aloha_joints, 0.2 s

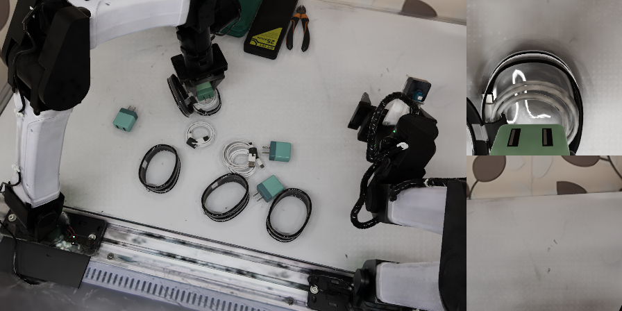R joints 3 84 14 54 7 3, 362 -296 107, 96 -5 -26, -6 -100 -3, 93. L joints -30 125 101 -66 1 -65, 362 91 48, 0 -1 -100, 57 -82 1, 38. Camera -85 -81 698, 42 10 -90, 22 -98 0
[-0.532, 2.185, 1.758, -1.159, 0.020, -1.130, 0.40, 0.058, 1.466, 0.244, 0.940, 0.115, 0.052, 1.00]

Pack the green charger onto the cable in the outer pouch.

[-0.528, 2.214, 1.729, -1.111, 0.013, -1.118, 0.29, 0.058, 1.466, 0.244, 0.940, 0.115, 0.052, 1.00]
